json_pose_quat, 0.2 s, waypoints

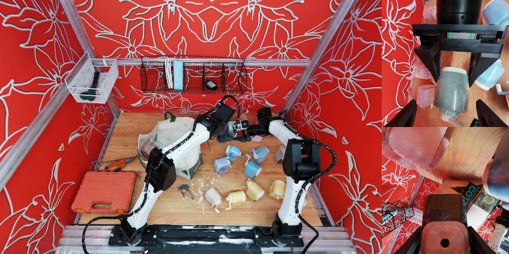R 450 -154 153, 17 87 -46, -92 -4 -40, 54. L 429 -120 207, 50 -47 -72, -85 -13 -51, 74. Camera -135 67 880, 65 0 -76, 0 -100 0
{"right": {"position": [0.450, -0.154, 0.153], "rotation": [0.465, -0.682, 0.516, 0.230], "gripper": 0.054}, "left": {"position": [0.429, -0.120, 0.207], "rotation": [0.012, -0.653, 0.660, -0.372], "gripper": 0.074}}

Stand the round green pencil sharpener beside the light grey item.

{"right": {"position": [0.446, -0.161, 0.160], "rotation": [0.459, -0.677, 0.527, 0.231], "gripper": 0.014}, "left": {"position": [0.405, -0.088, 0.230], "rotation": [0.027, -0.647, 0.678, -0.348]}}
